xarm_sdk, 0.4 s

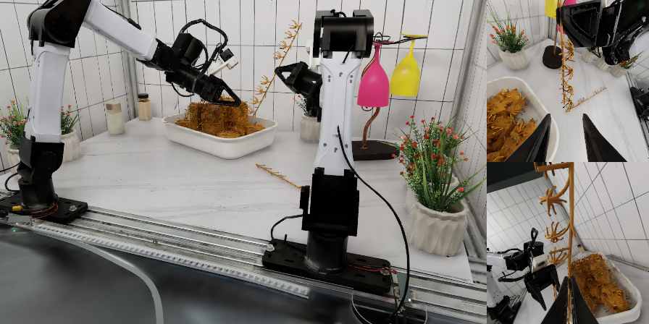R 462 -102 249, 40 89 20, 83 -26 -49, 3. L 397 2 174, 21 -87 -44, -89 -36 27, 42. Camera -503 -342 385, 87 31 -37, 34 -94 -1
right.set_servo_cartesian([462.2, -102.0, 249.2, -68.2, -58.0, -42.8])
right.set_gripper_position(30)
left.set_servo_cartesian([397.3, 2.1, 173.8, 148.7, -58.8, -40.8])
left.set_gripper_position(382)

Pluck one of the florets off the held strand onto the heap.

right.set_servo_cartesian([461.5, -102.2, 251.1, -67.8, -58.2, -43.0])
right.set_gripper_position(0)
left.set_servo_cartesian([401.7, -15.2, 161.4, 146.0, -58.2, -40.8])
left.set_gripper_position(385)
